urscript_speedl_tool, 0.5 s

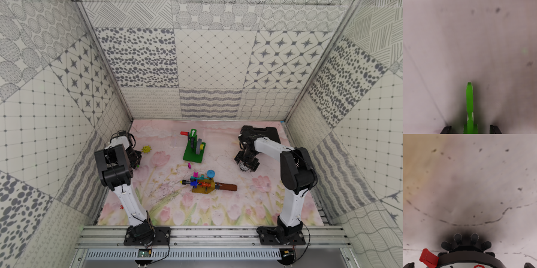R 268 857 461, 0 100 -1, 79 -1 -61, 78. L -372 873 471, 0 100 0, 25 0 97, 32. Camera 888, 1 77 64, 100 -2 0

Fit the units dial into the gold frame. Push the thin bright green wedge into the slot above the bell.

speedl(in_tool([0.001, -0.001, 0.000, 0.00, -0.01, 0.00]), a=5) # right
rq_move(207) # right
speedl(in_tool([0.001, -0.001, 0.000, 0.00, 0.01, 0.00]), a=5) # left
rq_move(255) # left
